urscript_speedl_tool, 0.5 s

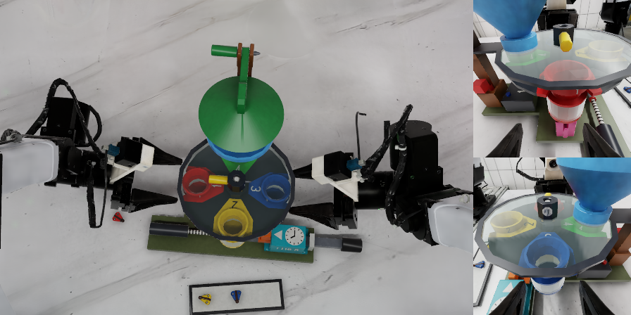R 103 759 280, -95 31 9, 9 -2 100, 54. L -97 779 306, 97 24 -5, -6 5 -100, 59. Camera 853, 1 91 41, 100 -1 0

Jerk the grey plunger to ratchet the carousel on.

speedl(in_tool([-0.041, -0.057, -0.115, -0.04, -0.03, 0.03]), a=5) # right
rq_move(103) # right
speedl(in_tool([-0.016, 0.027, -0.100, 0.01, -0.64, 0.01]), a=5) # left
rq_move(91) # left
